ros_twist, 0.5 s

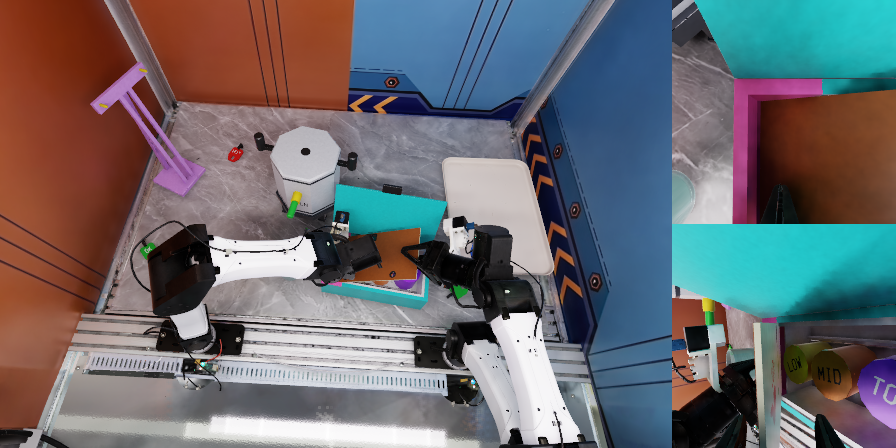R 179 -174 170, 45 71 -54, -11 -56 -82, 40. L 200 -6 78, 48 -5 -88, -12 -99 -1, 0. Camera -141 -9 913, 46 1 -89, 6 -100 2

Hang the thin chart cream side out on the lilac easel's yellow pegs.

right_twist: {linear: {x: 0.001, y: 0.000, z: 0.001}, angular: {x: 0.01, y: 0.00, z: 0.00}}
right_gripper: {position: 0.040}
left_twist: {linear: {x: 0.000, y: 0.000, z: 0.000}, angular: {x: 0.00, y: 0.00, z: 0.00}}
left_gripper: {position: 0.000}
